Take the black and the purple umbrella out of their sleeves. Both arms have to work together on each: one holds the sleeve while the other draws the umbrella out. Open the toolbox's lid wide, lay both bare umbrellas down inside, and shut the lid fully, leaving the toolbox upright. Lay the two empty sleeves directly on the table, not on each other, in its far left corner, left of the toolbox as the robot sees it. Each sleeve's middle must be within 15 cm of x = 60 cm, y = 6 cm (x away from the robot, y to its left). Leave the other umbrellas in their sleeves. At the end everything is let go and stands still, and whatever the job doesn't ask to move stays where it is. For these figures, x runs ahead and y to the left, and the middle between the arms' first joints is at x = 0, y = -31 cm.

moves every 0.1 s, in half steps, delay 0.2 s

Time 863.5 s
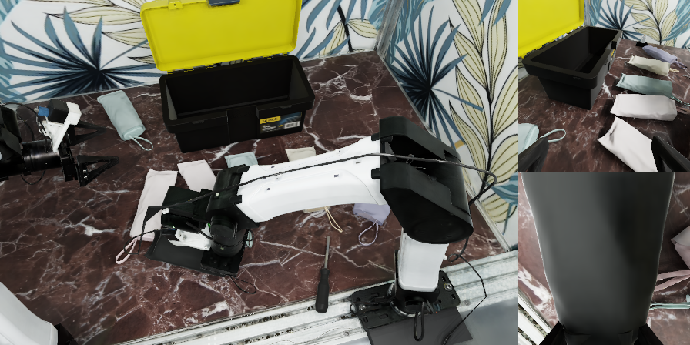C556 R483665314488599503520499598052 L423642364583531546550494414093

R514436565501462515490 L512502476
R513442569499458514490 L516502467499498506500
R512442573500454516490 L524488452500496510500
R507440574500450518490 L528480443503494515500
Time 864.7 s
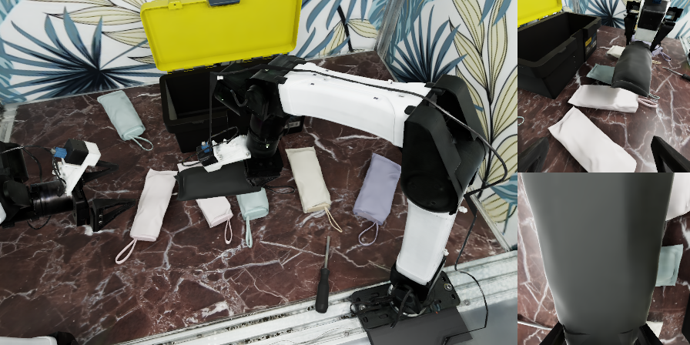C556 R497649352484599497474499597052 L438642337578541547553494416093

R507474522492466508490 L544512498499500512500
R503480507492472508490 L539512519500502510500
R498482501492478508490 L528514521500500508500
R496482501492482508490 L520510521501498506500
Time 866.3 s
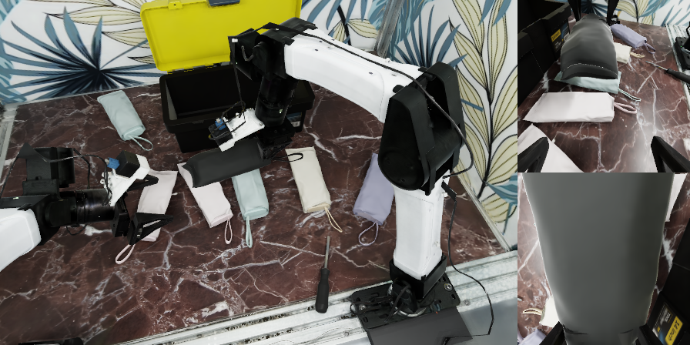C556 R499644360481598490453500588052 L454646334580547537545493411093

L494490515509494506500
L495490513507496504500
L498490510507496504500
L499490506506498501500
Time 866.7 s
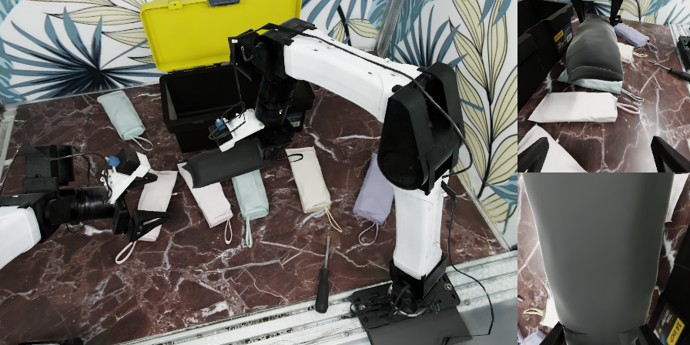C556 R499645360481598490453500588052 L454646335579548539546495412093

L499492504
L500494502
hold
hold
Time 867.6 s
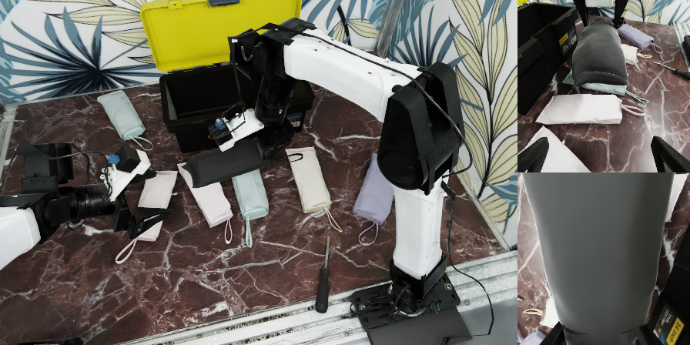C556 R499645360481598490453500588052 L455644337578547541547498412093

L539502536496496501500
L541506536496494501500
L543508537496494501500
L543508537496494501500
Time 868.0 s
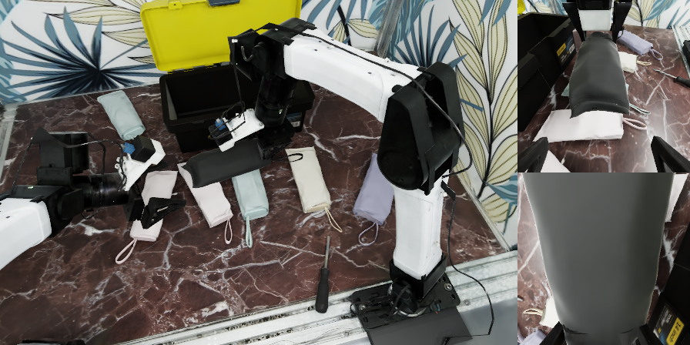C556 R499645360481598490453500588052 L462641341579547540545499411093

L543508537498494500500
L545508535498494500500
L542510532498494501500
L540508532498494501500
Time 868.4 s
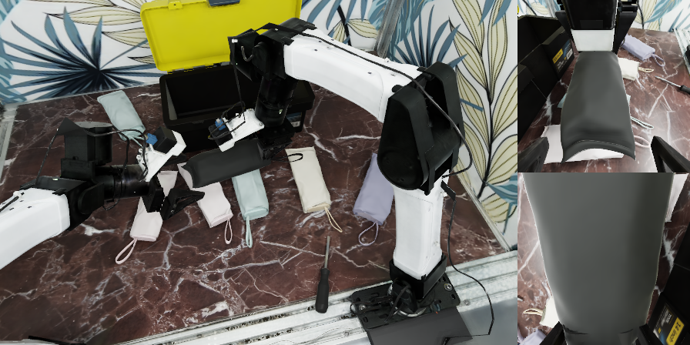C556 R499645360481598490453500588052 L470641345579547539545498411093

L523508526500494502500
L508510518500494502500
L499512512498494501495
L500512510498496501495
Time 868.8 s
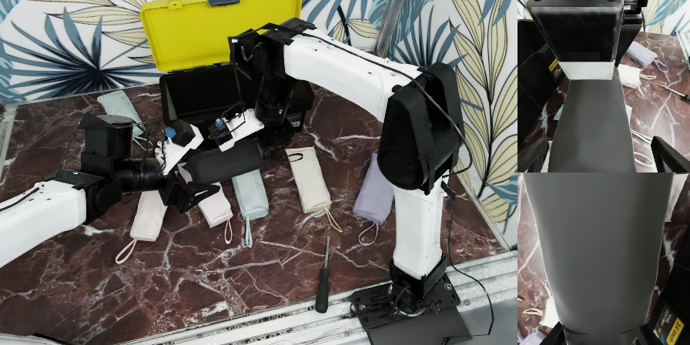C556 R499645360481598490453500588052 L475641348578547540546498411093

L500512508498498501490
L501512506498498501490
L501512504500498500490
L500508502500500500490
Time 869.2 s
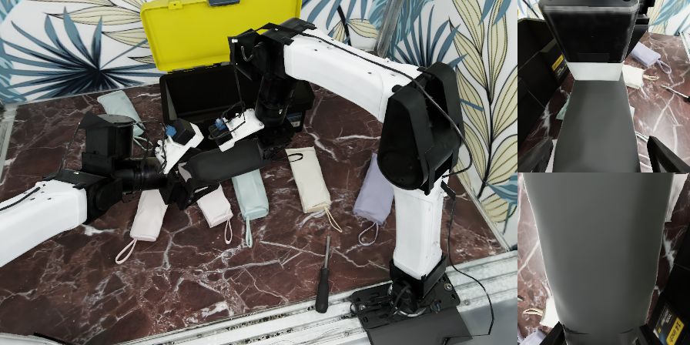C556 R499645361481598490453500588052 L474642349578548541548498412080

L500504500500500500490
L500508498498500501490
L499506498498500501490
L499506498498500500490
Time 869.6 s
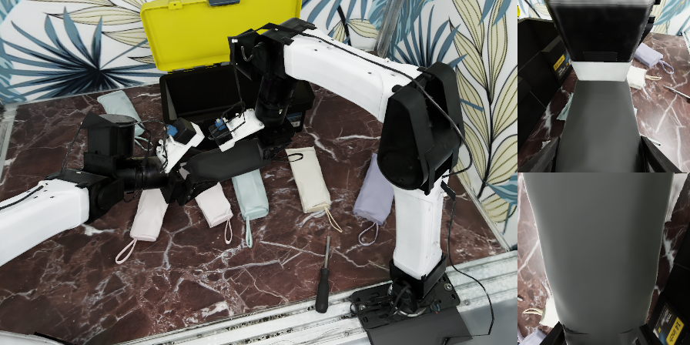C556 R499645361482598490453500588052 L475642349578547542548498412067

L499504496498500500490
L499504496498500500490
L499504498498500500490
L499504498498500500490
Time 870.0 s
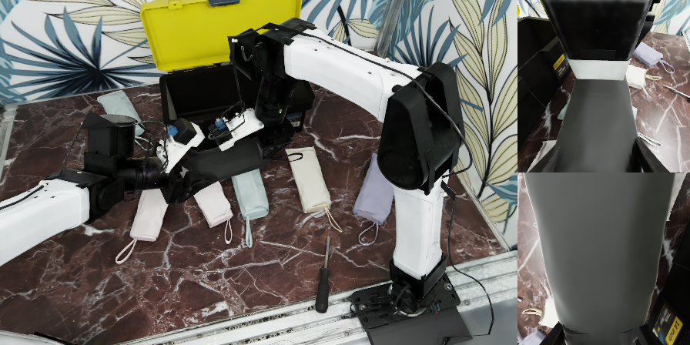C556 R499645361481598490453500588052 L475642349577548542548498412055

L499504496498500500490
L499504496498502500495
L501504496498502500495
R517500506 L484502488500502500495
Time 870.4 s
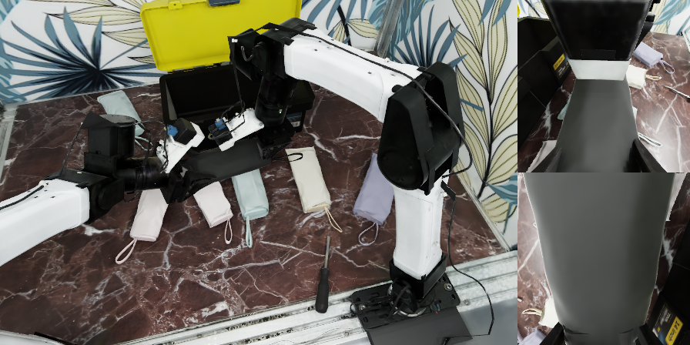C556 R499645361481598490453500588052 L475642349577548542548498412054

R532502514 L472502479500502500505
R548502524 L456502469
R557502528 L445500462
R560502524 L444500458
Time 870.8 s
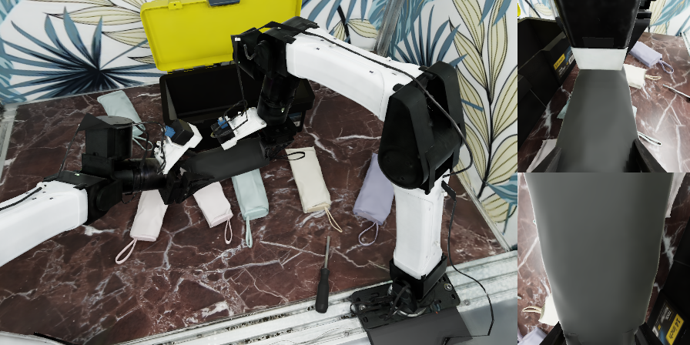C556 R503645364482598491454500589052 L470642348577546543549498413054

R557500520 L447500455496506501500
R539498507 L466500461498506501500
R534496502 L472498463498508501500
R533496500 L476498463498508501500
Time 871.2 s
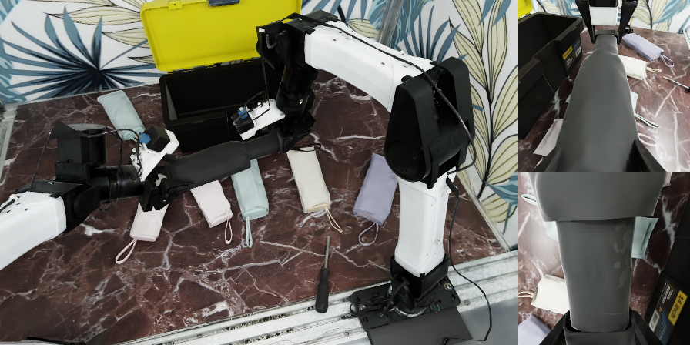C556 R511646369482598491455500589052 L462642344577547544550498414054

R535496500 L471496466498506500500
R530494497 L478492472500506500500
R524494493 L484490474502506499500
R521492490 L487488476502506499500
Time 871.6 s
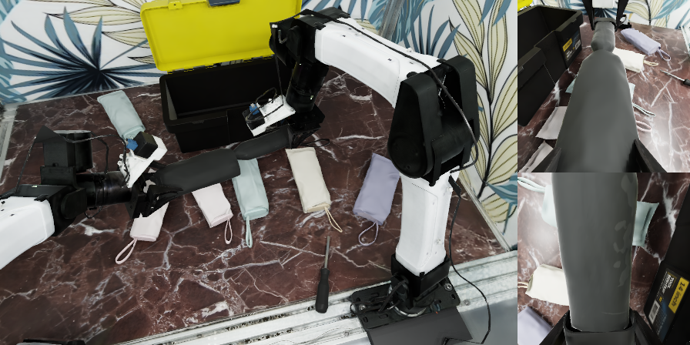C556 R515646372482598491455500589052 L458643342576548543550497414054

R521492490 L487488478502506499500
R523494491 L486488480502506499500
R523494491 L486488480504506499500
R521494490 L488486481504506499500
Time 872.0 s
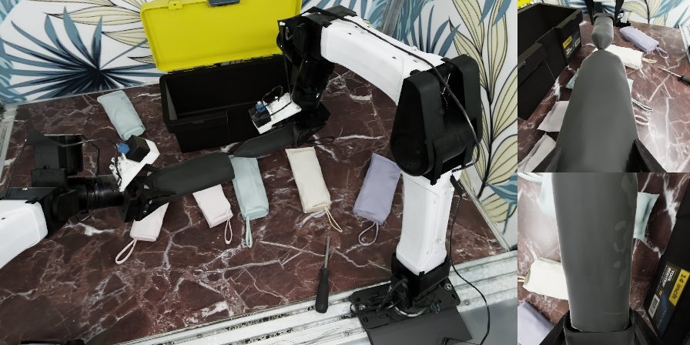C556 R518646373482598491454499589052 L456643340577549542550496413054

R515492487 L494486482504506499500
R510492482 L497486485502506499500
R505494481 L499488487
R505494481 L500488490
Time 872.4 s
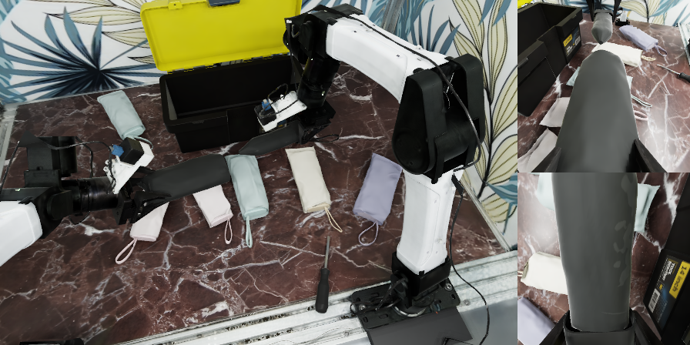C556 R519646374482598492454499589052 L454643339577549541549497413054

R505494481 L500486492
R505494481 L500484492505504497500
R504490484 L499486494
R501488488 L501488496
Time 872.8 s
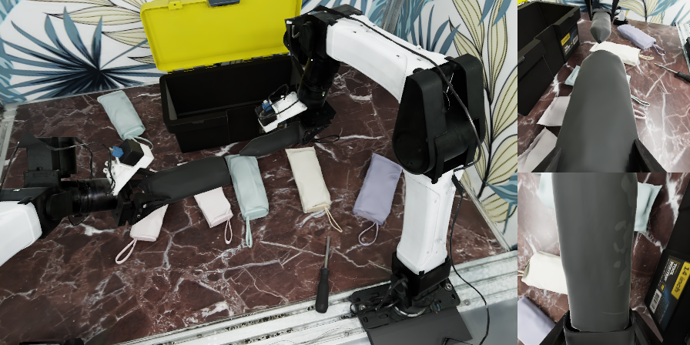C556 R520647373483598490453501588052 L454642338578548541548497412054

R499490494 L502494499
R497496495
hold
hold
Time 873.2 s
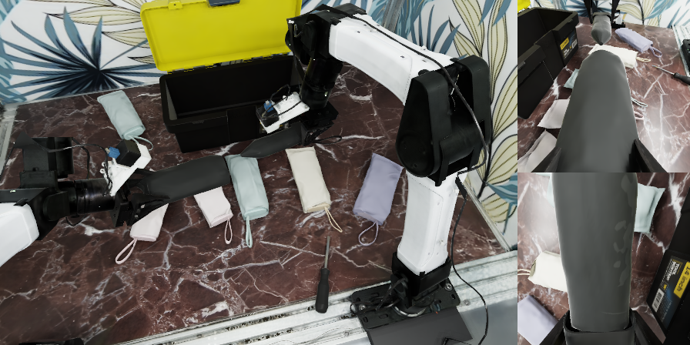C556 R520645372482598490453500588052 L455641337578547540547497412054

hold
hold
R496494509503506503490 L480504508500490500500
R492484519509512506490 L460508513500482500500
R485472529517520508490 L436514520500472500500
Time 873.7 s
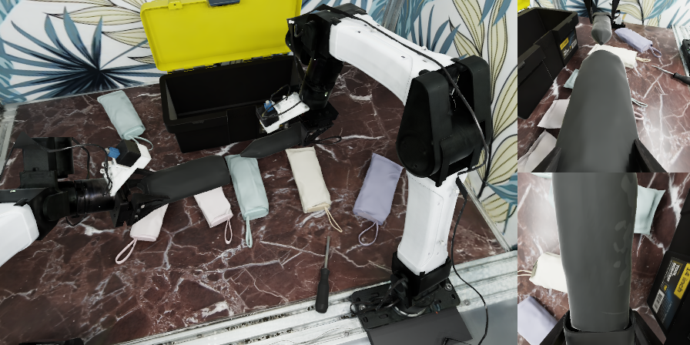C556 R520645372481598490453500588052 L453641338578547542549497413054

R480462541522526511490 L423522523500464502500
R480458543524526512490 L427522522500466502500
R477458556526528512490 L424522525500464502500
R474458568530528513490 L419522530501462502500
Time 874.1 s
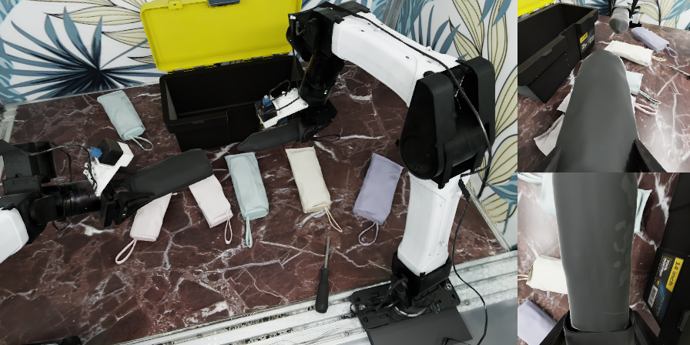C556 R519642374477597497462494592052 L442643340570547553562497421054

R472458576530526511490 L419524530500462502500
R468460591533522510490 L416528534500462502500
R467464605533518508490 L413530537498460501500
R466478611530516503490 L411534537498460501500
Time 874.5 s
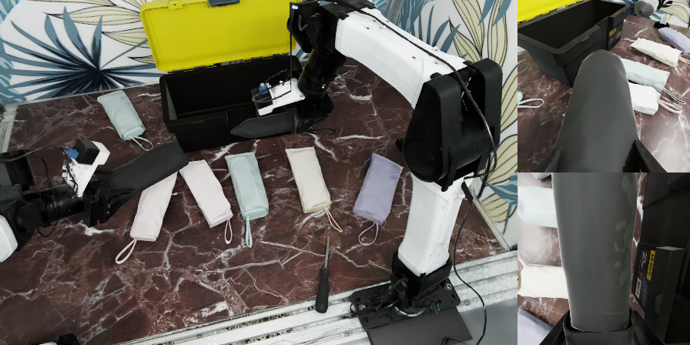C556 R516637381473596508472484594052 L430645344560546565574498433054

R467502614525512498490 L409534538497460503500
R469516614522508495490 L408534540497460503500
R472518612522504493490 L404534543497460503500
R479510590520504494490 L428524535500468502500
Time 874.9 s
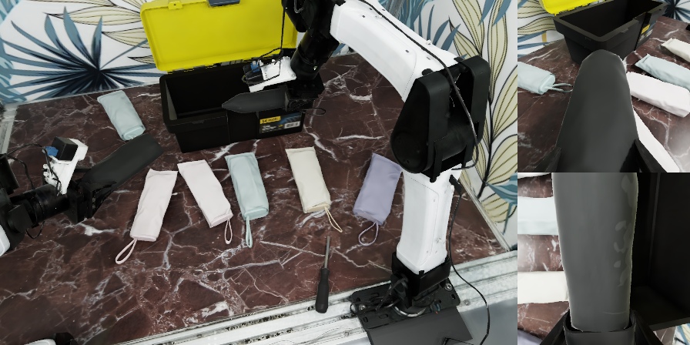C556 R512635392472595516474476594052 L419649348549547573584497446054

R485516581518498492490 L425520538501468502500
R486524577519494488490 L420514545503466505500
R484532587520490486490 L404520549501462504500
R487532573518492486490 L418514544501468504500
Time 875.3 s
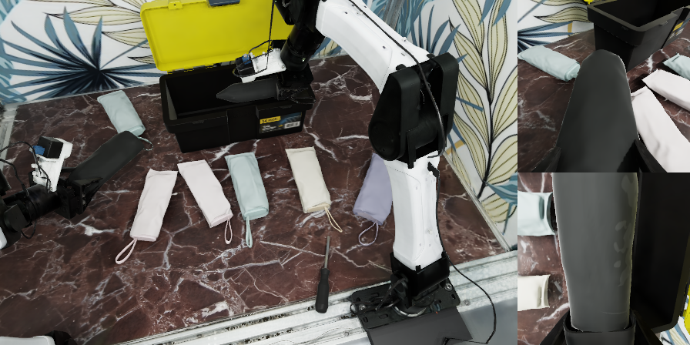C556 R508637402473594521473472592052 L409653352539548579590496458054

R493540564514490485490 L417508548503468505500
R497544557514490483490 L412510549505466505500
R496548563515488481490 L401516553503460505500
R495542554514490483490 L416514542503466505500
